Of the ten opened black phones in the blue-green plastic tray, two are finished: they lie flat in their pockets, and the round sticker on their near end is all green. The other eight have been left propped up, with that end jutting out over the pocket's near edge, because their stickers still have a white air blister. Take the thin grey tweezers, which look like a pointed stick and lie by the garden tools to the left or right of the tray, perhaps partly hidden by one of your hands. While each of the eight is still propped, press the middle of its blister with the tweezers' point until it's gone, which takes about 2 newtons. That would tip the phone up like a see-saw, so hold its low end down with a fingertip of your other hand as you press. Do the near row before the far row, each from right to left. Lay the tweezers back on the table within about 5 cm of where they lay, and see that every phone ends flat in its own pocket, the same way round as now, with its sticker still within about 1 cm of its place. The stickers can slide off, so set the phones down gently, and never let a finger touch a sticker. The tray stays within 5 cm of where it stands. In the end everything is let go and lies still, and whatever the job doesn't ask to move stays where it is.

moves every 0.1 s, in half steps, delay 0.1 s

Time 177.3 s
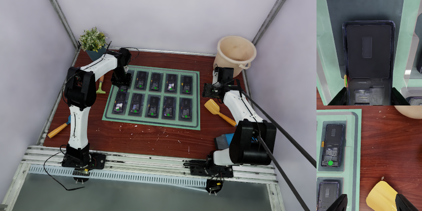C562 R570688378504583556599502489062 L449710399501600505599500488052

hold
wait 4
L500494502
L496490504
L496488520502498500500
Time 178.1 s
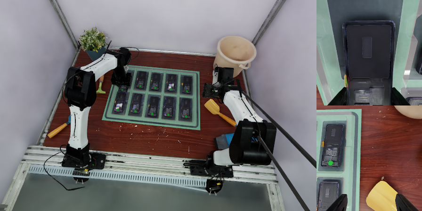C562 R570688378504583556599502489062 L450709400501600506599500488052

L493488533504496500500
L494496547506498500500
L496502550506498502500
L498506554510500501500
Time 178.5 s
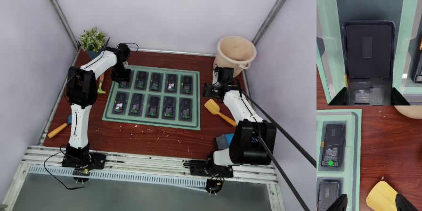C562 R570688378504583556599502489062 L449708407502600509599499490052

L502506556514500501500
L500508548516500501500
L500508548520500500500
L501502540524500500500
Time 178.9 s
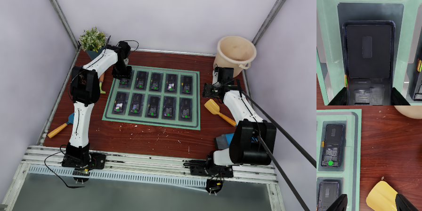C562 R570688378504583556599502489062 L450709413503599513599499490052

L503498534526500498500
L503502518524500500500
L505486514526500498500
L507476513526502498500
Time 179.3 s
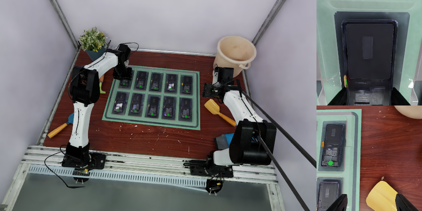C562 R570688378504583556599502489062 L450714415503598519599499490052

L505480512522500498500
L505484508520500498500
L502490502516500501500
L502496496512500501500
